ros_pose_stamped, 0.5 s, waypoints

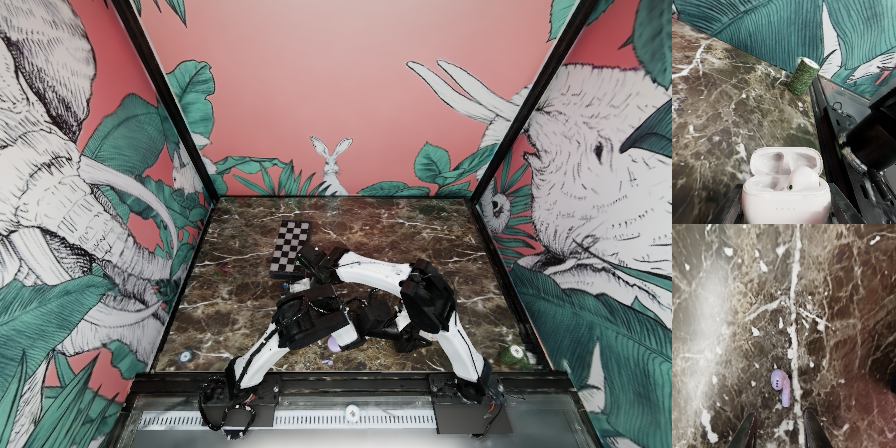R 242 138 48, -7 37 -93, 98 18 0, 29. L 130 -206 56, -9 -97 -22, -90 -2 44, 49. Camera -121 62 880, 63 -1 -77, -1 -100 1
right_pose: {position: {x: 0.2422, y: 0.1380, z: 0.0485}, orientation: {x: -0.630, y: -0.753, z: -0.122, w: 0.147}}
right_gripper: {position: 0.0285}
left_pose: {position: {x: 0.1300, y: -0.2057, z: 0.0563}, orientation: {x: 0.645, y: -0.438, z: 0.302, w: 0.548}}
left_gripper: {position: 0.0489}

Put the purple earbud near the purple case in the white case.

right_pose: {position: {x: 0.2388, y: 0.1459, z: 0.0459}, orientation: {x: -0.633, y: -0.747, z: -0.127, w: 0.161}}
right_gripper: {position: 0.0296}
left_pose: {position: {x: 0.1302, y: -0.2056, z: 0.0563}, orientation: {x: 0.646, y: -0.438, z: 0.302, w: 0.548}}
left_gripper: {position: 0.0072}
